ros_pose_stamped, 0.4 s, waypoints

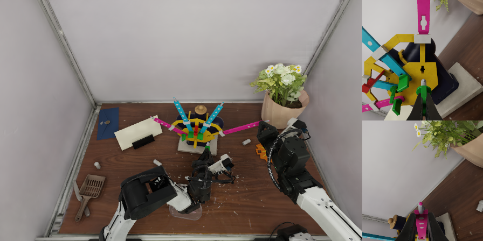R 355 -246 281, 99 7 -15, -8 -58 -81, 17. L 332 -50 140, 99 -17 2, -8 -58 -81, 6. Camera -126 46 885, 65 1 -76, 0 -100 -2
right_pose: {position: {x: 0.3555, y: -0.2465, z: 0.2814}, orientation: {x: -0.684, y: 0.325, z: -0.569, w: 0.321}}
right_gripper: {position: 0.0172}
left_pose: {position: {x: 0.3321, y: -0.0496, z: 0.1404}, orientation: {x: -0.595, y: 0.368, z: -0.662, w: 0.269}}
left_gripper: {position: 0.0060}

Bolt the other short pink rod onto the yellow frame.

right_pose: {position: {x: 0.3557, y: -0.2392, z: 0.2769}, orientation: {x: -0.681, y: 0.325, z: -0.571, w: 0.322}}
right_gripper: {position: 0.0000}
left_pose: {position: {x: 0.3321, y: -0.0496, z: 0.1404}, orientation: {x: -0.595, y: 0.367, z: -0.663, w: 0.269}}
left_gripper: {position: 0.0000}
